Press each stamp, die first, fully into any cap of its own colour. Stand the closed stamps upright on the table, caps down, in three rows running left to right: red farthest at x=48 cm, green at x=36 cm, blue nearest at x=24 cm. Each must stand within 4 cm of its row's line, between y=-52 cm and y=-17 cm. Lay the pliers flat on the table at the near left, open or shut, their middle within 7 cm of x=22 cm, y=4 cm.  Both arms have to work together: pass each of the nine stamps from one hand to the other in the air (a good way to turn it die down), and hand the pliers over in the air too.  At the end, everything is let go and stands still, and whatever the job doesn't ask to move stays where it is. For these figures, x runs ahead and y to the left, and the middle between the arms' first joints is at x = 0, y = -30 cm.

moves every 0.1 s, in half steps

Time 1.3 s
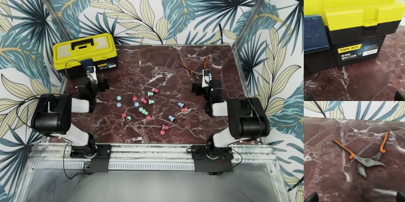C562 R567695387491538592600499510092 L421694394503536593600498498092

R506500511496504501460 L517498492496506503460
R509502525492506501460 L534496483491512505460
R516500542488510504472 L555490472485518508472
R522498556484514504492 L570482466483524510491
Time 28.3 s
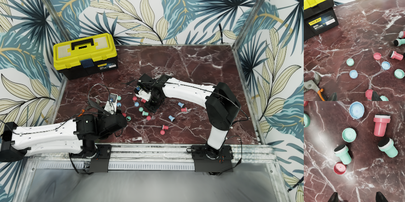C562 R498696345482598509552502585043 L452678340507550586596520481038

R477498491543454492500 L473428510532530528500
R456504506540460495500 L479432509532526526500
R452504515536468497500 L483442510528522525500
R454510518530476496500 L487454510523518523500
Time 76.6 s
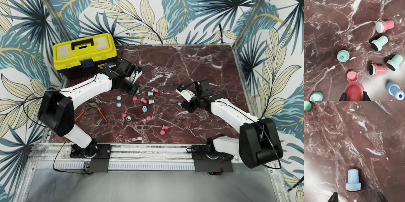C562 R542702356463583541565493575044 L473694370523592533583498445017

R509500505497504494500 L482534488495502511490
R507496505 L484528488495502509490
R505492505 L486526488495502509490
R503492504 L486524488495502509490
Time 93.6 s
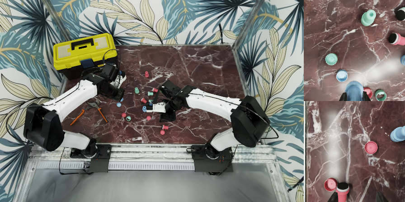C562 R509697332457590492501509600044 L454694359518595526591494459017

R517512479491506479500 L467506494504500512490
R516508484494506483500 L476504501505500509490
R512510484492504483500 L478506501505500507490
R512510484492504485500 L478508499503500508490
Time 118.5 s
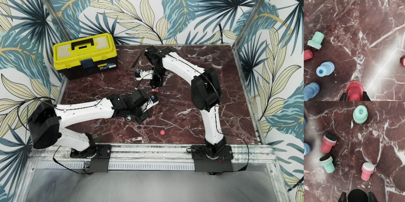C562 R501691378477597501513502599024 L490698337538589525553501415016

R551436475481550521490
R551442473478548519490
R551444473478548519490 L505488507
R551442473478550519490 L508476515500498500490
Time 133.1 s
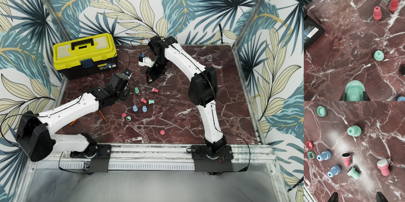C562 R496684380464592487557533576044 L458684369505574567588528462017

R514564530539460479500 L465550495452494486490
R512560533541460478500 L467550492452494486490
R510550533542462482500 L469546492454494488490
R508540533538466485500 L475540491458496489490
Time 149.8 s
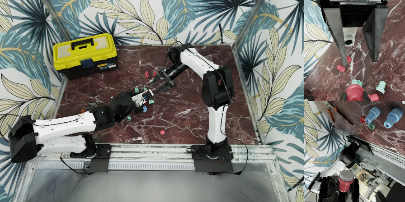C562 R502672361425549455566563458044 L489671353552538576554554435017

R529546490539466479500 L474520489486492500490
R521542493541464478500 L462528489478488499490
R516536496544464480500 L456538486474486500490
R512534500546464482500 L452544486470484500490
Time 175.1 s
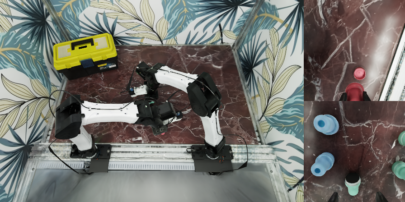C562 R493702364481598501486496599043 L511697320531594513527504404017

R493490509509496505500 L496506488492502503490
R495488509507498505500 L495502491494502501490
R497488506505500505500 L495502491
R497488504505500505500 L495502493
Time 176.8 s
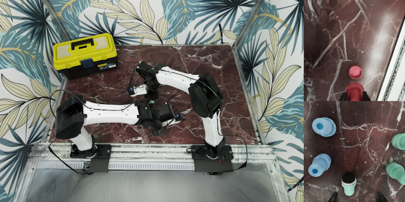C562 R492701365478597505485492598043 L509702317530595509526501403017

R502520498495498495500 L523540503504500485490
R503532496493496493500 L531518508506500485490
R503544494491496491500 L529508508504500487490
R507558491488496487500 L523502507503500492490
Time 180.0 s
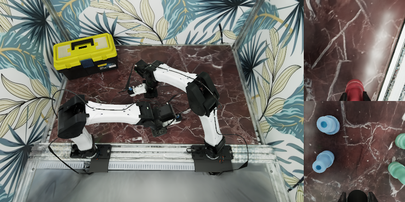C562 R492699364483598501482496598024 L510701318529595509526501403017

R500482498 L504478499
R500490498 L508484499
L506492499
R501508496
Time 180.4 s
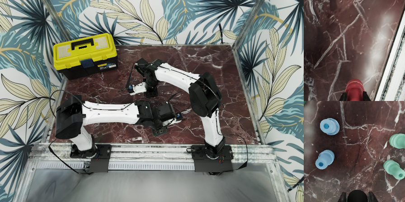C562 R492697364481598502482495598024 L511698317531595509526501403017

R502508498
R500506498
hold
hold
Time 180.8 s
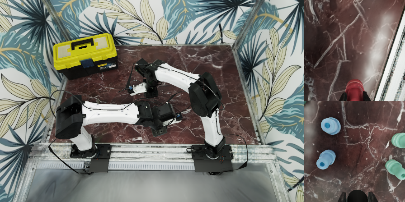C562 R492697364481598501483495598024 L510698317530595509526501403017

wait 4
R500504498494508501490
R499504494488518504490
R499504490483530506490
R499504490477538509490
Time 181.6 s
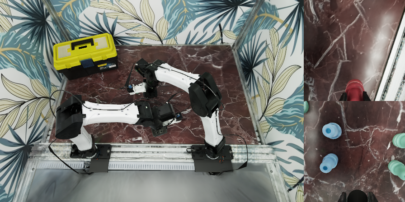C562 R491697363479598499491499600024 L510698317530595509526501403017

R500504488473542510490
R500502488471546510490
R503500490469548508490
R500498488469548508490
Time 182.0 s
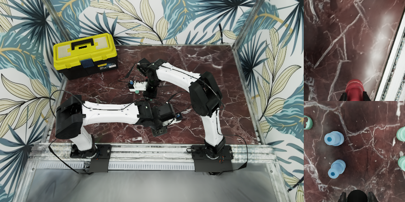C562 R491697361473596491512513598024 L510698317530595509526501403017

R500496488469548508490
R498498486467546508490
R498494486467546508490
R498492488467546508490
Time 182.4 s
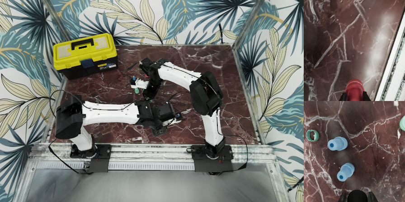C562 R491697359467593483532528590024 L510698317530595509526501403017

R499490490467546507490 L502498512500496500490
R497486490467546507490 L501494522500494498490
R495482493467546507490 L500498546501488496490
R497482490465544507490 L499506565501484496490
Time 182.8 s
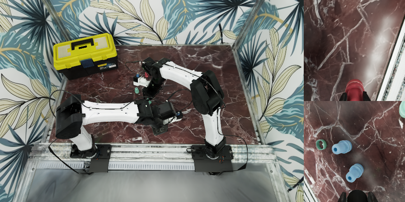C562 R490696358461589476550542575024 L511697320532594511529501404017

R497482490464544505490 L499510579501480496490
R499480492462544505490 L502514578501480496490
R497478492462544505490 L506528572501484496490
R497478492462542503490 L505542566501486496490
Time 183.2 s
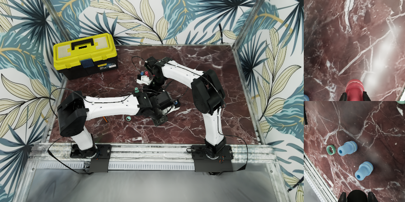C562 R490695357454584470564555554024 L511698332534593516540501408017

R497476492462542503490 L502550544500490498490
R497474494462542503490 L499554524
R499480496472530504490 L493560505497500506490
R500482500484518504490 L486568498493500511490
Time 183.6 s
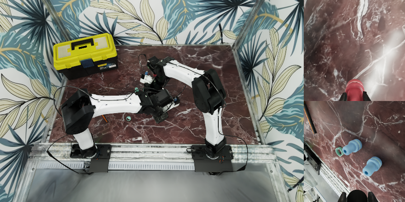C562 R490693356448578465572562532024 L513703337534592518543501410017

R498484500492508503490 L483570496492502515490
R500484502499504504490 L479570495492500515490
R501486504 L477568493490502517490
R501486506 L475566493490502517490
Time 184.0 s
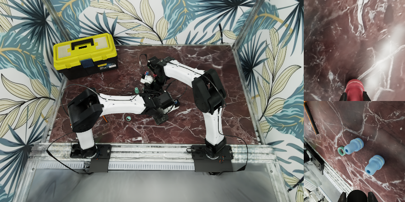C562 R490693356447577464572563529024 L512710336529594515543501410017

R501488506 L481538496495500509516
R501490504 L488508498498502502516
R500492502 L490500497500502500514
R500496502 L488498500
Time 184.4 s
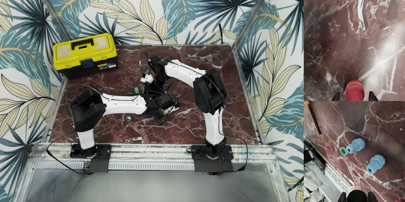C562 R490691356446577465572564529024 L512711336528595515543501410031

L492468503503500492500
L497440506506500483500
L499436504508500483500
L486430504510500487500
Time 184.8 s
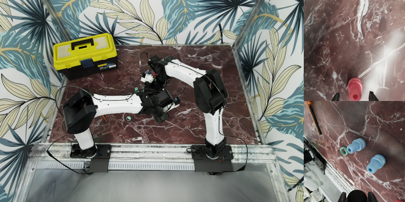C562 R490691356446577465572564529024 L513702337536591519543501410031

L470436504513498494500
L462444503514496500500
R500498498488510500490 L444446504522494501500
R499492496476522499490 L432452503530492500500
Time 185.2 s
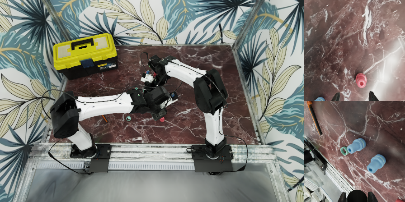C562 R490691356445576465572564526024 L510690339541587528546507412031

R499494496478520499490 L420460505538490501506
R497496496484514498490 L423456510544488498506
R495492495480518499490 L430454520548486494500
R495488495469526498490 L434452523550486493500
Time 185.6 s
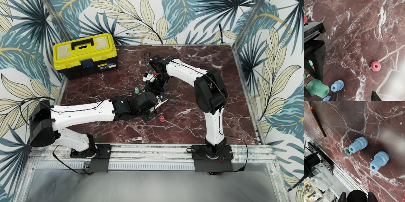C562 R490690356442573463574566514024 L498682339541578547551523417037

R497484492461532497490 L435452525550486493500
R497480494457534498490 L437450527549486491500
R497478492455536498490 L438448531549484491500
R497478492453534498490 L442448532550484493500
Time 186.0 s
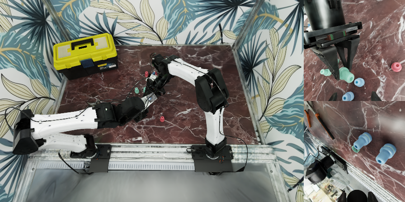C562 R490688356436566460575566490024 L489674341542562566558537428037

R497482492463526497490 L459462528538488497500
R496476497466524499490 L480476529526492499500
R497474494461526497490 L494486531518496502500
R497470496455530498490 L498496527512496502500
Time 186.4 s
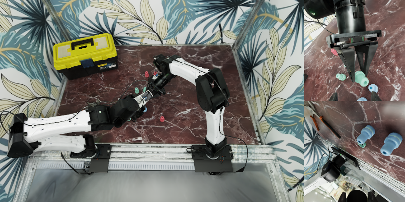C562 R490685356432560458573562470024 L486668345542552575561544435037

R499468496451532496490 L494504519508498503500
R499464496451530496490 L494510513504498503500
R499462496453526498490 L493514509503498506500
R499464494462522499490 L493516507
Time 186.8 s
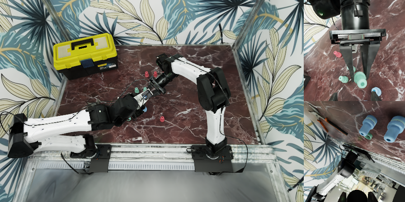C562 R491682357426552456568552448024 L486667346542550576562545436037

R499466494471516498490 L495516507
R497468494480510499490 L495514507
R497470496486506500490 L497510504
R498470498488506500490 L498504502
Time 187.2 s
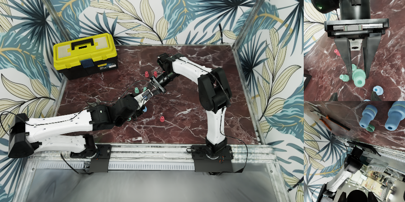C562 R491680356425548455565546440024 L486669346540551576561547436037

R498466500490506499490
R498470502494504501490
R498474502
R498478502
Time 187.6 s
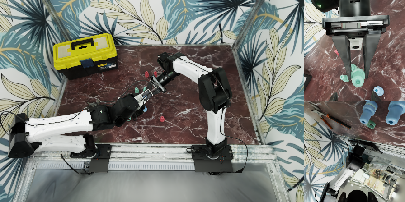C562 R491678356424547455565544438024 L486669346540550576561547437037

R496482503
R496482503
R496482503
R498484502
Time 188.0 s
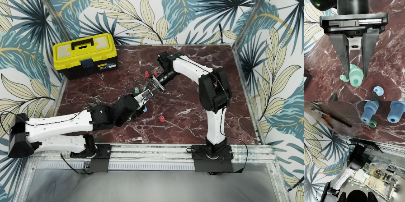C562 R491677356424547455564545438024 L486669346540550576561547437037

R498490500
R500494500
hold
hold
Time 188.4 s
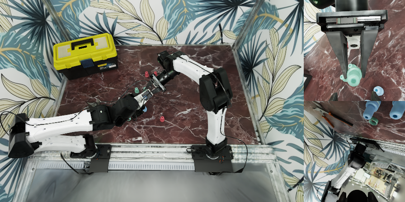C562 R491676356424546455564545437024 L486669346540550576561547437037

hold
hold
L504506512
R500500500 L509512523
L516516532
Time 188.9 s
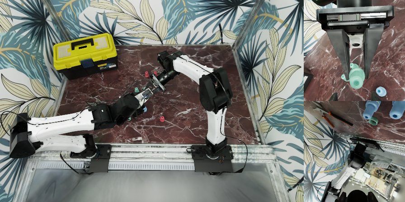C562 R491676356424546455564545437024 L485671349538551577562548438037

L524516531
L525508521499506494500
L524502513499506492500
L519496506499506492500
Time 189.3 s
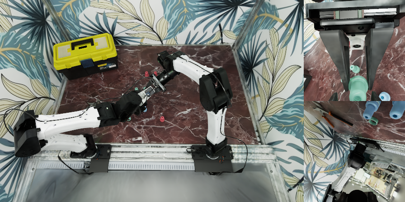C562 R491676356424546455564545437024 L487674353537552577562549438037

L516494502499506494500
L512494500499506494500
L510494499499506496500
L510494499499504496500
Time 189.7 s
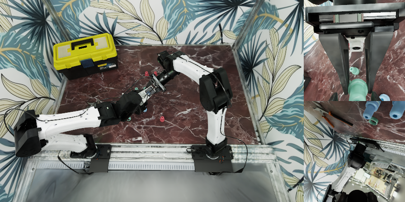C562 R491676356424546455564545437024 L488673353538551577561548438037

L510496497499504496500
L508496499
L506496499
L504498499500502498463
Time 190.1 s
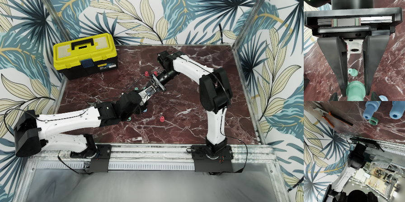C562 R491676356424546455564545437024 L489673353540551576561547436027

L502498500500500498463
L500498500500500500484
L500498500500500500484
L500498500500500500484
R500500500500500500521
R500500500500500500521
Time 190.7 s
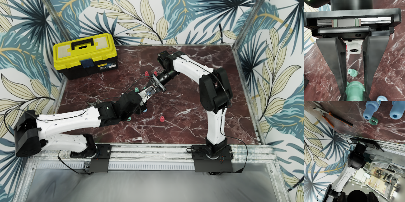C562 R491676356424546455564545437035 L489673353540551576561547436017

R500500500500500500518
hold
R513496510 L495494493
R525494521 L490490485
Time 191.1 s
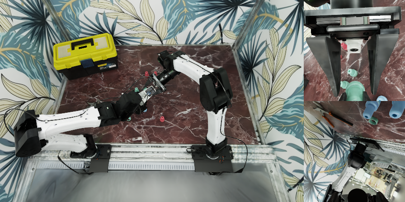C562 R491674357423546456563545437044 L489673353540551576561547436017

R546488528504500499500 L477504479488498502490
R558492526506500497500 L464516475476494503490
R568512513511500494500 L453534468462490503490
R575526500521500491500 L445546465452488504490
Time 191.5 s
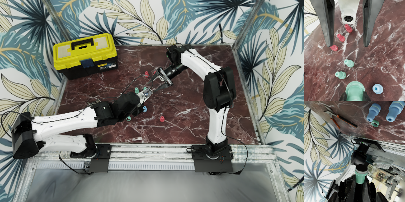C562 R500671362421547461560549437044 L484676349538560571561541433017

R577534490533500488500 L439550464446486505490
R579536487543500486500 L436552460442486506490
R576538494551500487500 L439554454440488506490
R575546502552502485500 L439554450440488504490
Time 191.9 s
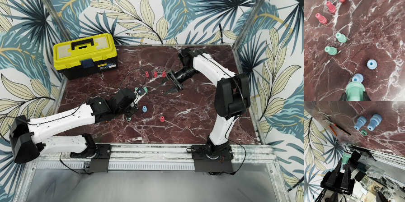C562 R512672359422556472560557444044 L475684346530578555565525429017

R551544507539500487500 L458538457456492502490
R546544510537500487500 L462532461460494501490
R544542510533500490500 L467528464464496501490
R547542506531500490500 L465528468466494503490
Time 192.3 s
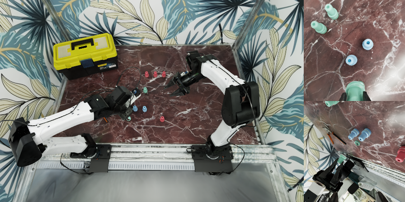C562 R520675358423562483561563451044 L469690342527587541568512428017

R538532509527500490500 L474520471472496502490
R526528511523498491500 L482522472478498503490
R519530508517496492500 L485524478482498502490
R519530506513498492500 L483526480484496504490
